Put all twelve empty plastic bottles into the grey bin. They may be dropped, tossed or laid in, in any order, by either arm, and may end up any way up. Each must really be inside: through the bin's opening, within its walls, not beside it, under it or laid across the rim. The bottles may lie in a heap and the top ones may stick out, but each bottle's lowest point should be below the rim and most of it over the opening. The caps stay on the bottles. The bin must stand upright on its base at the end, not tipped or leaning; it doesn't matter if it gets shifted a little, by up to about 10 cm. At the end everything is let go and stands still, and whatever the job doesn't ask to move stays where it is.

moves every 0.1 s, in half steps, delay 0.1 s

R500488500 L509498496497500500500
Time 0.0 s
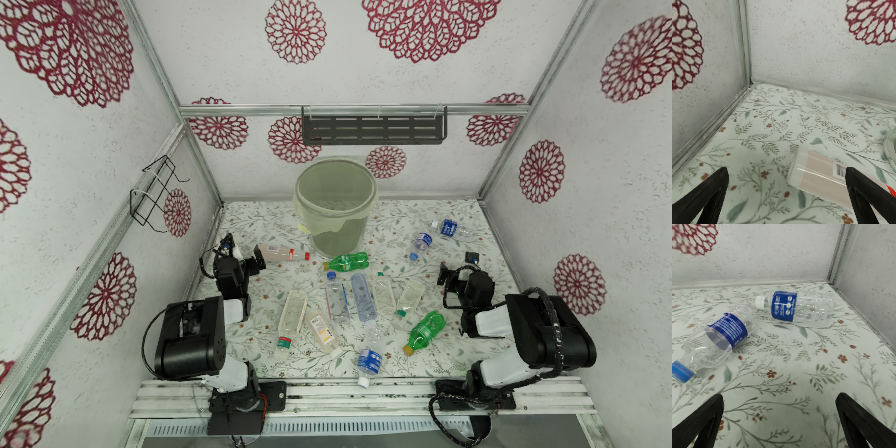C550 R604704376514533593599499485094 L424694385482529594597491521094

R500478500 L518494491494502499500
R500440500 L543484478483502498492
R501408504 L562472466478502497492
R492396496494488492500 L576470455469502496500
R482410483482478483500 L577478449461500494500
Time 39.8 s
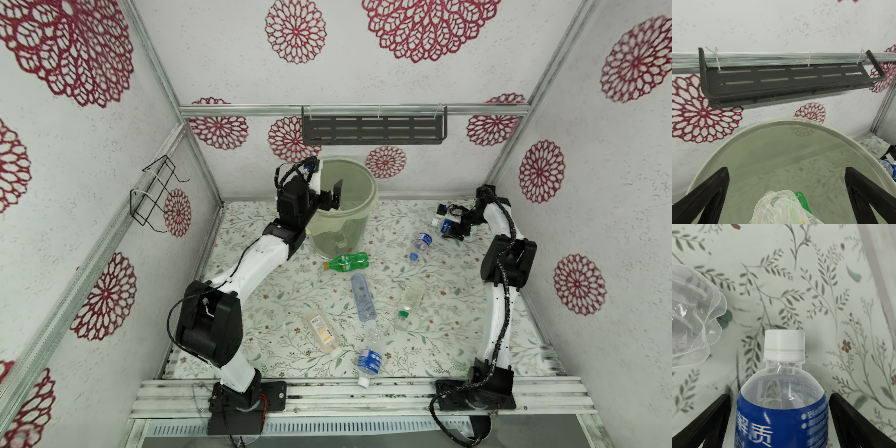C550 R609719428460583539534474590083 L496637409537508592593500463093

L505490496506504498500
L503492498
L503496498
hold
hold
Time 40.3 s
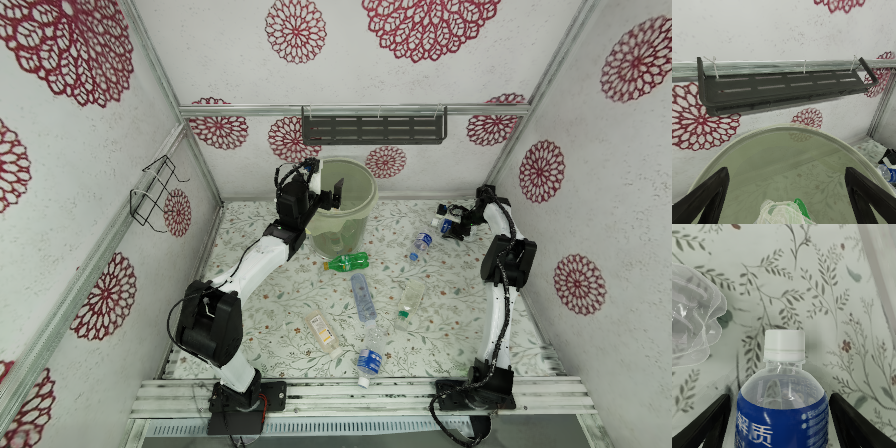C550 R609719428460583539534474590083 L497635409539504592592501461093

hold
hold
hold
hold
hold
R500502500500500500460 L494486485
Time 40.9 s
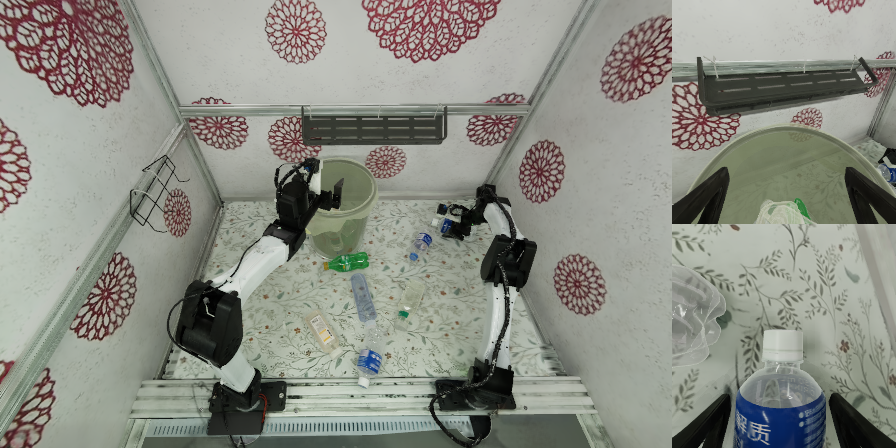C550 R609718429460583539534474590083 L497635409539504592592501461093

R500502500500500500460 L487472472
R500502500500500500460 L474452422497508512500
R500502500500500500460 L466434378496518525500
R499482496500500500460 L469462343494540555489
R498464494500500500460 L480506330490558580489
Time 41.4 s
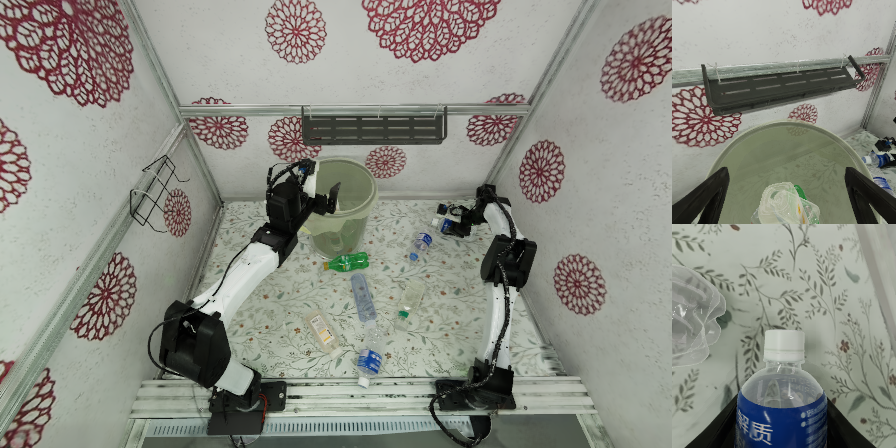C550 R609718429460583539534474590060 L493628397543507590590507456091

R496412488 L498582338479572601493
R494364485 L516636348470582613500
R536358455 L521654349469588616500
R579388418 L515654341471592614500
R588420381488502504490 L509650336474596612500
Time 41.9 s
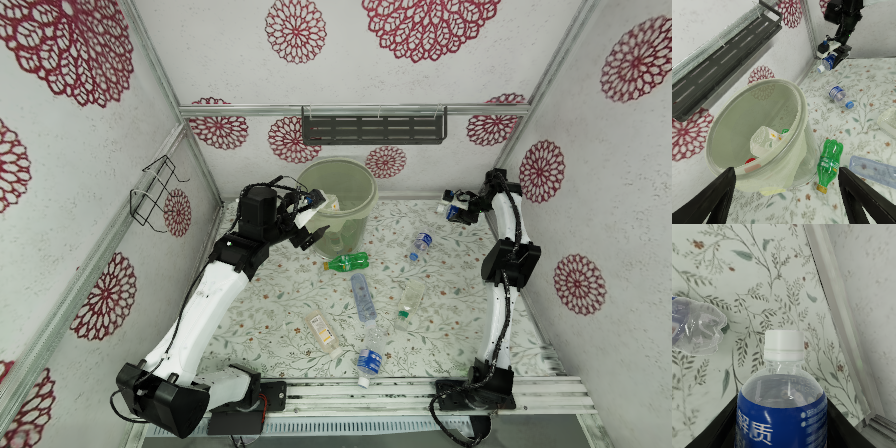C550 R611697428462581545533467588060 L491638368561545565548544424083

R591424371489506506490 L506650335475600609500
R523400388501508514490 L498656341473600610500
R461370412517506522490 L484654349475596609500
R393358445528506534490 L474654362477594610500
R371358475536508541490 L465654374481592607500
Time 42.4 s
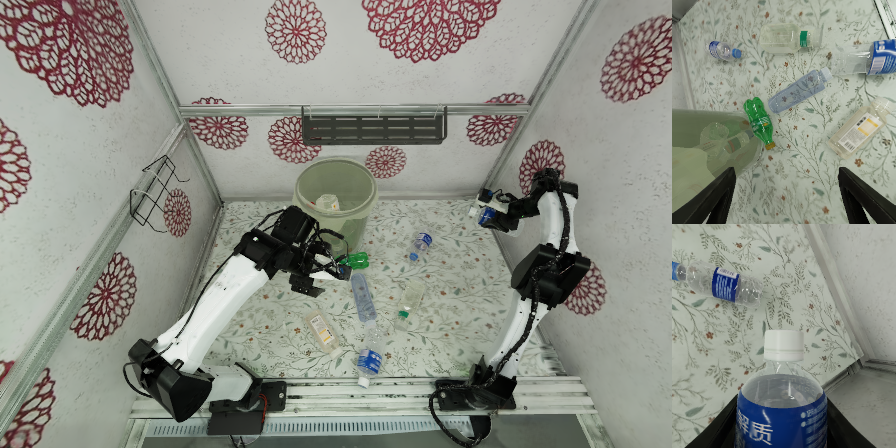C550 R623676405463580547543471585060 L496665339544588520464537414083

R356376498536510548490 L460666397483576593500
R350390510534510552490 L457672422486562581500
R350398518532510556490 L460634460493536550500
R351394522532510556490 L476594491500518527500
R351388525535510556490 L488544507504506509500
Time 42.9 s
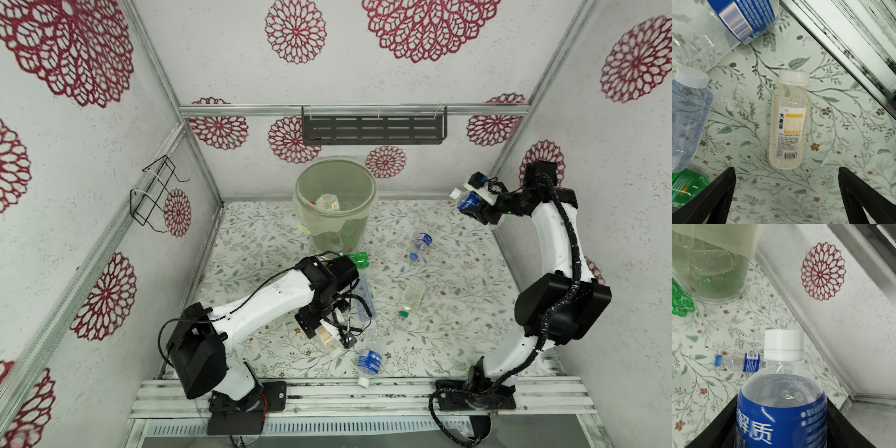C550 R594651399449557564556466576060 L492696321501600499421500439083

R350384528535508556490 L495518506504502505500
R349384529536508558490 L493508500500502507500
R351382532537510560490 L488506494497500510500
R355388534539512561490 L484506492496500511500
R358386534540514563490 L483506490494500509500
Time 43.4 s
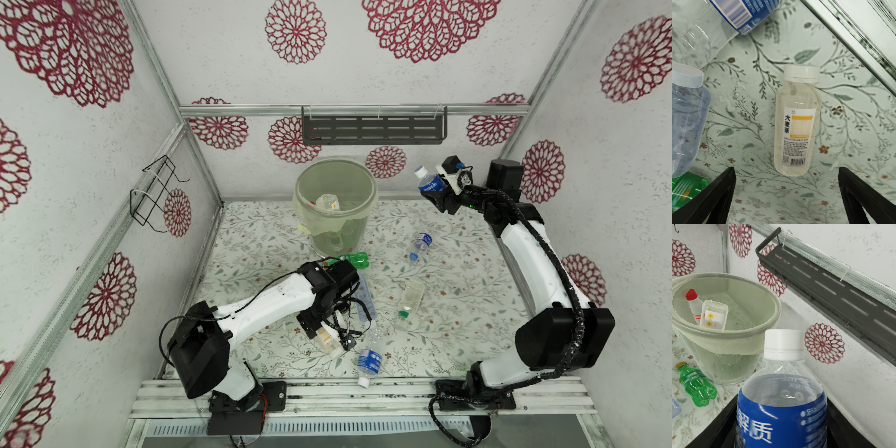C550 R558630399434523572567474570060 L493699324502600503420503441083

R360386533542516566490 L483504490494500509500
R361386532545518569490 L486502491496500508500
R368408537543518570490 L490502493496500505500
R376438545539518571490 L494502495
R395464547533518568490
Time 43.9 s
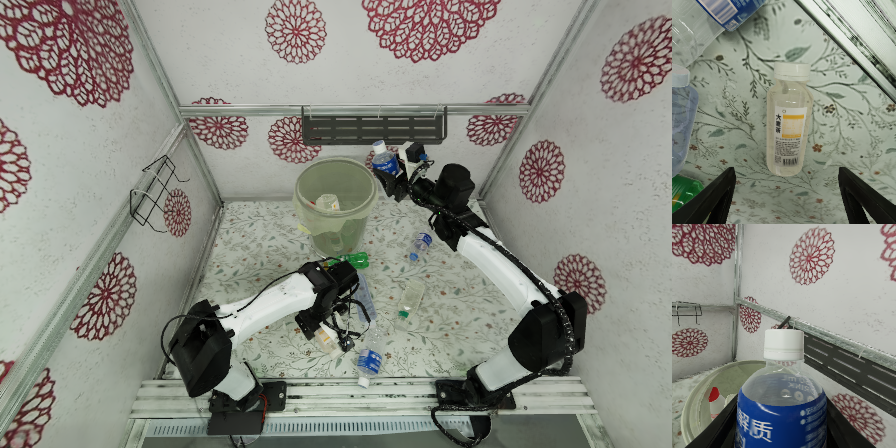C550 R528613399432487572574483566060 L491699323498600501420499441083

R408470541534518565490
R432476533533518558490
R450486527534516552490
R480504523524514539490
R497520522518512527490
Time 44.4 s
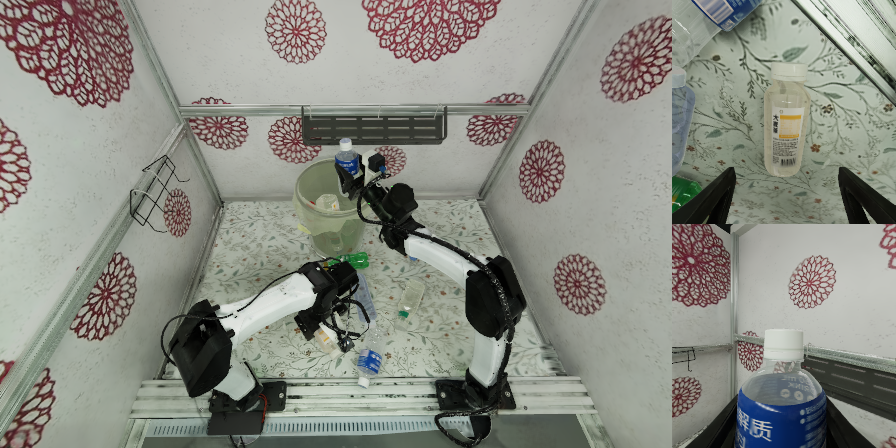C550 R507616406443460572579496561060 L490700322498600501420499441083

R509512516512510519490
R510502507511508514490
R506502505508506511535
R505508506504504509535
R502514509502504506529
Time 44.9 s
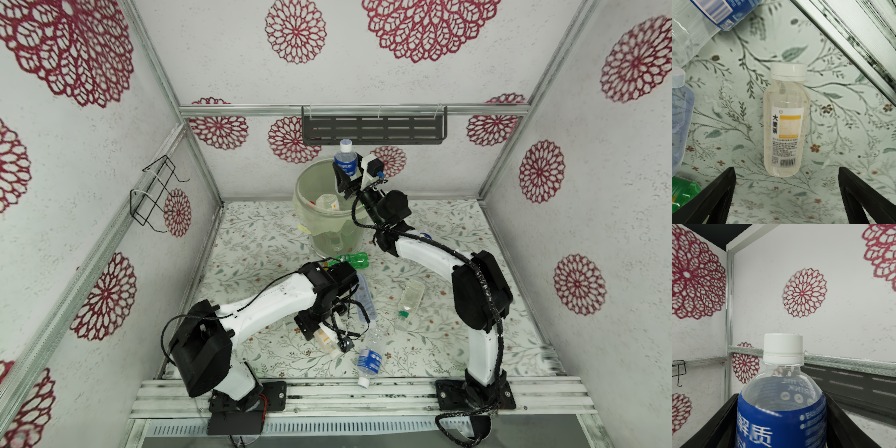C550 R508616407449452571581499558092 L490700322498600501420499441083

R501518512501504504500
R498520511
R497518510
R498508504
hold
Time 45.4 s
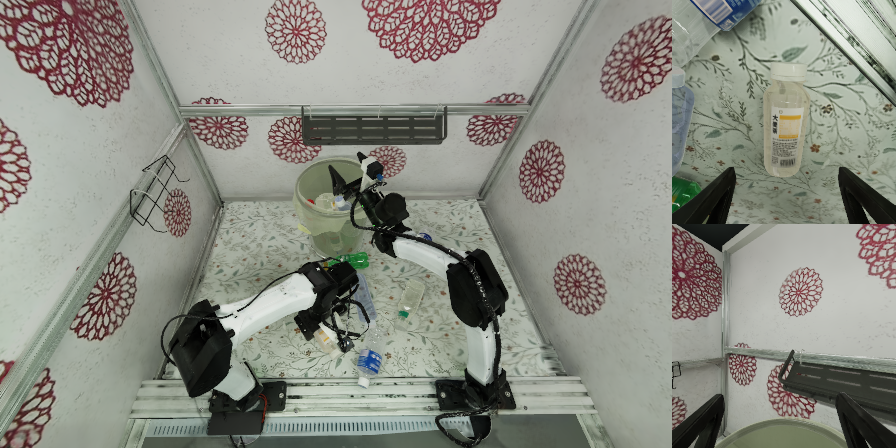C550 R508619409451451572583500557093 L490700322498600501420499441083

R499494496
R498496497
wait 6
R509486488 L501530502500506500500
R516476478 L501562502500510500500
R537448447496500498500 L502580503500510500500
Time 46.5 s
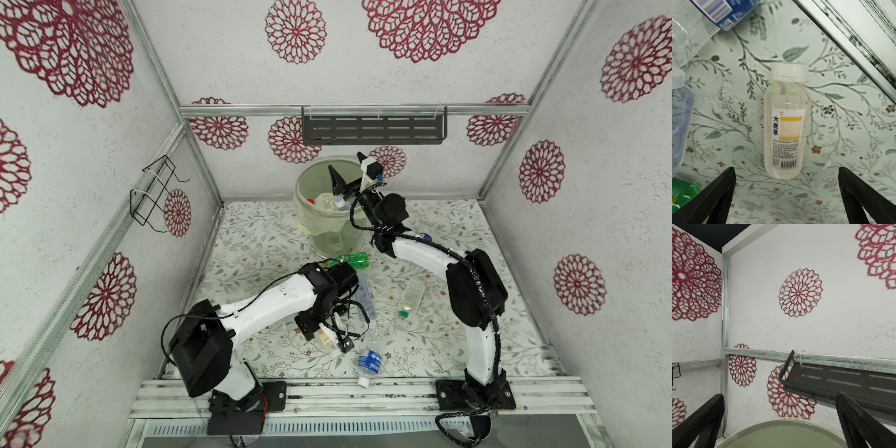C550 R508618408451451572583500556093 L490703322497600501419498442083

R557418417492500496500 L509582506502508499500
R566412408480500487500 L514574512503504498500
R561424414470500480500 L515566514505504496500
R542480446453500468500 L515552514505502496500
R522544479438500457500 L513542510
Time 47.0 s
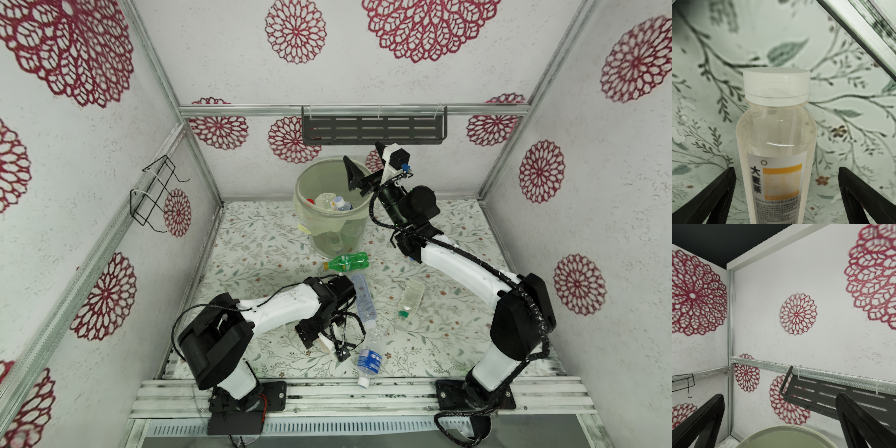C550 R519598392450454574583500556093 L489716321496600500418497443083

R505588504428500451500 L512526509
R503600508427500450500 L508516507
R507596500427500450500 L506508505
R513582490432500453500 L501508502
R514582489434500455500 L500508500
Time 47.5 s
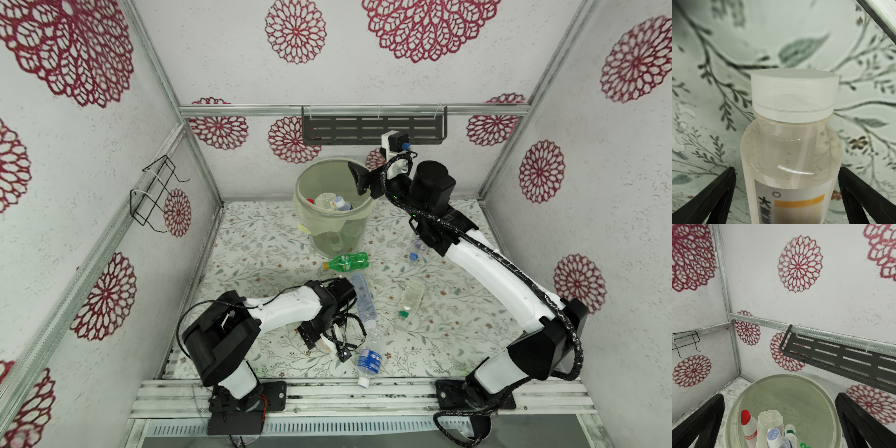C550 R520601390444497583583500556093 L491720322499600502418500443083

R511606494429498453500 L499508498
R510622497428498451500 L499506498
R512624493429498453500 L498504501
R517608490443500461500
R521590484454500469500
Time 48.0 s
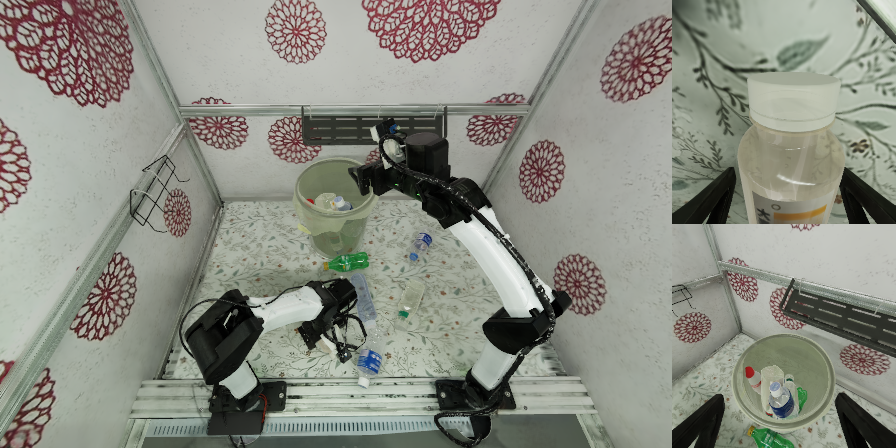C550 R519610391448535578583500556093 L491721322498600501417499444083

R521572484469500478500
R517550490479500486500
R512534496488498491500
R508522501492498493500
R505516504495498496500
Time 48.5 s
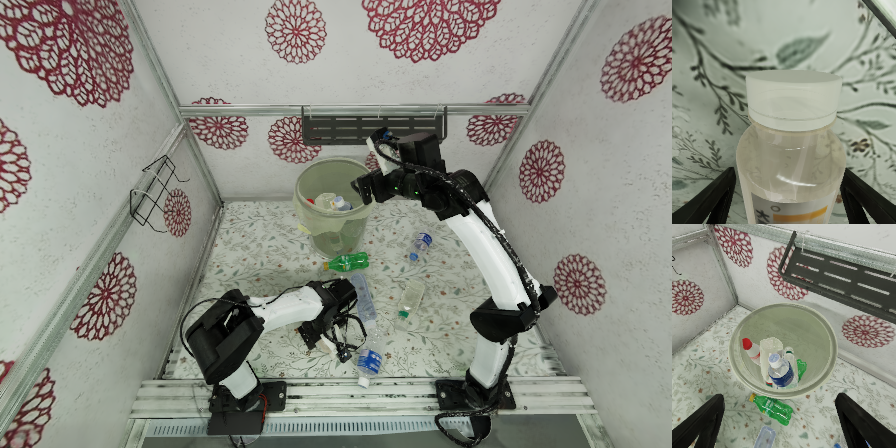C550 R521617388451548573583500555093 L491721322498600501417499444083

R505514504
R504514505
R501512504
R500510503
R500510503
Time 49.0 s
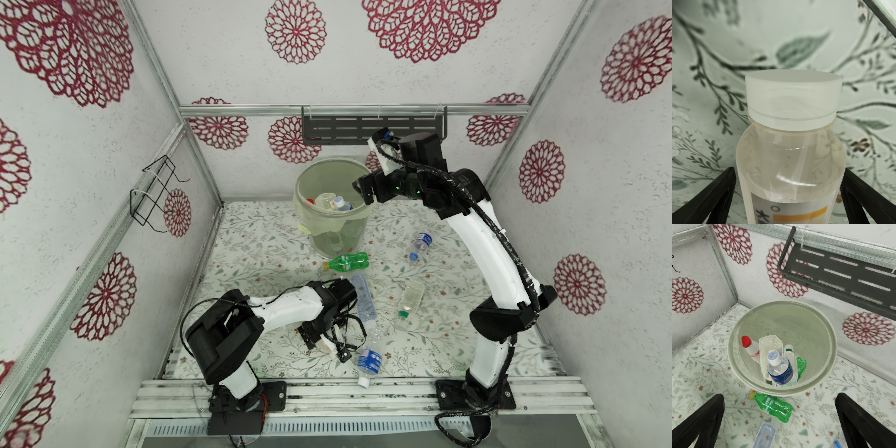C550 R522618389451549572583501556093 L491721322497600501417499444083

R500508503
R501506502
R500504500
hold
hold
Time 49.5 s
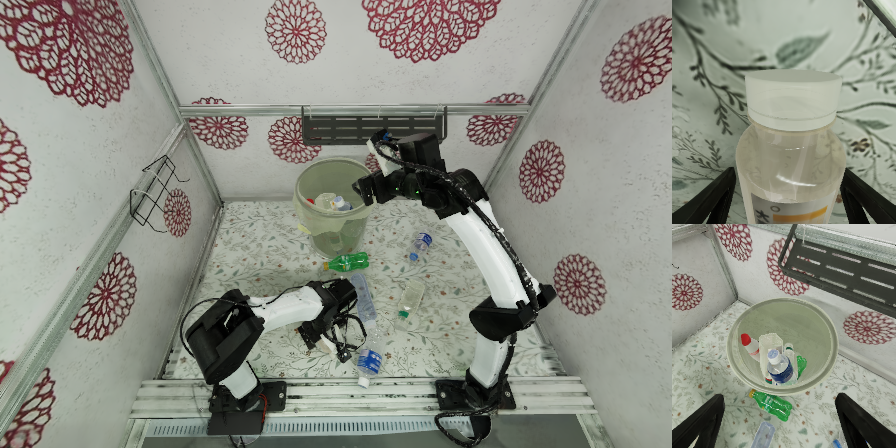C550 R522619389451550571583501556093 L491721322497600501417499444083

hold
R510514490492508499500 L500500500499500498460
R519528478484514499500 L500500500499500498460
R544566449463532498492 L502500499499502498460
R570586420447548500492 L502500499500502500460
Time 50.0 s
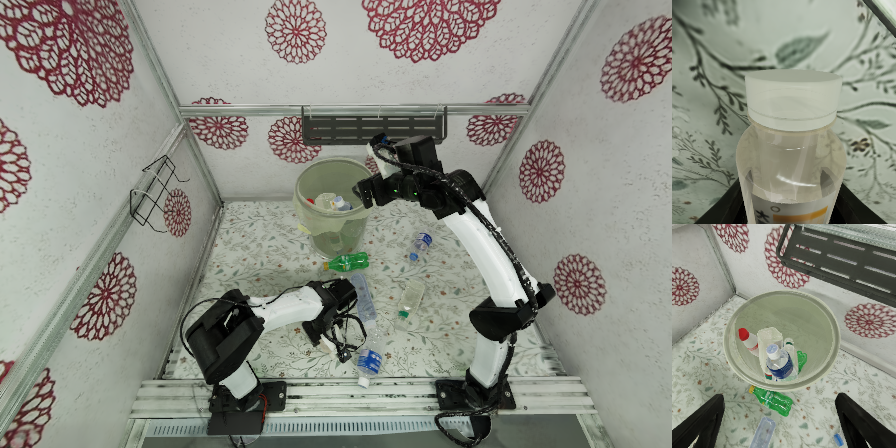C550 R523625389454556569584502554091 L491721322497600501417499444054

R591590394438564501500 L502478499500500500460
R598590381434572502500 L502458499500500500460
R600600380433576501500 L502402499
R601616381428578497500 L500354500
R599626383428578494500 L496316508503490490490
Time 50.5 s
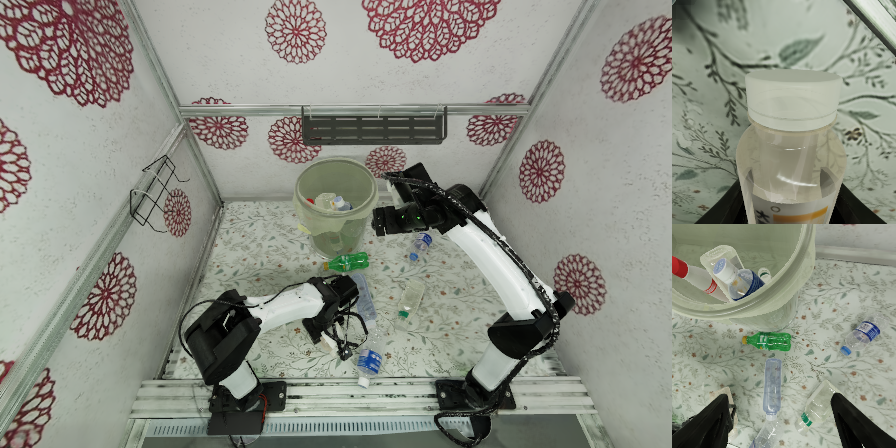C550 R538649372479584550597514517086 L492714323497600501417499445053

R596626385428580494500 L484308512502482486490
R588628391434576495500 L474320529502464476490
R580628400439572496500 L471332547502450466490
R557632419456558498500 L477342565505438454490
R535632441470546500500 L486344578508432444490
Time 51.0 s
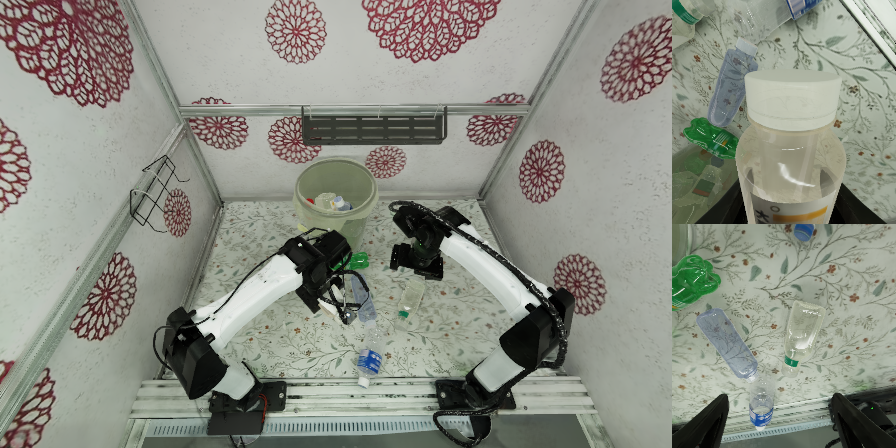C550 R558684349503600505594499466086 L492675337516598514432521429053

R512600473490528503500 L496346591511430434490
R499566498502518506500 L503346600514430429490
R491524514510510507500 L510352613516430425490
R494504512509508506500 L518358627517430422490
R498494507507506502500 L521364644517428417490
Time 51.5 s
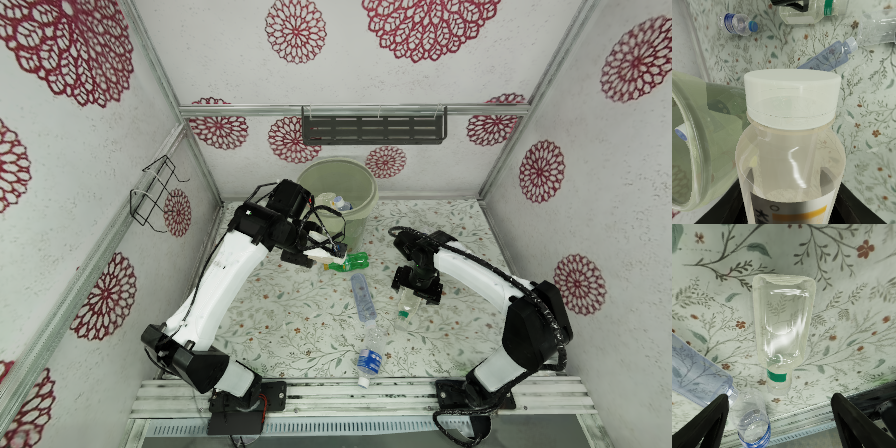C550 R559700345502600498590498457086 L490650355538585535478545414053

R502492499503506500500 L522362656519428413490
R505492494 L523368670522428406490
R507492492 L523368680525430401490
R507492492 L524384692526430395490
R507492492 L523388700531432392490
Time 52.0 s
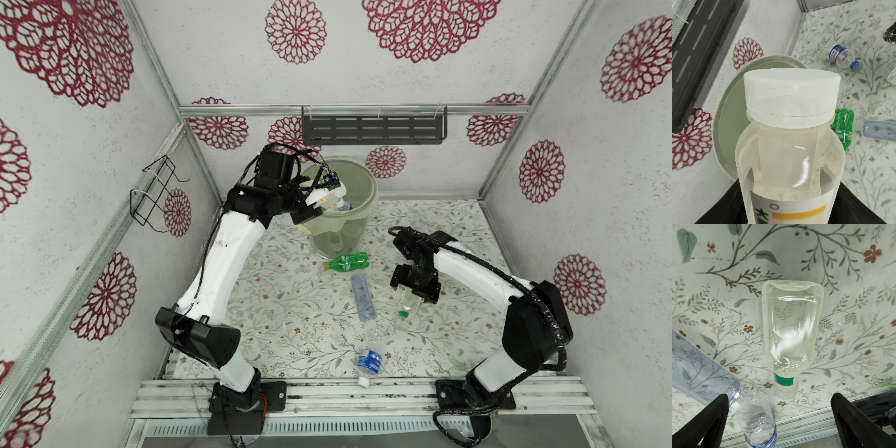C550 R559700347500600501589500455086 L493634385549561562540548422053

R507494492 L519404698534434392490
R507496492 L512416692536436395490
R504498495 L504440668537442402490
R503500498 L501454647535448411490
L500474613534460429490
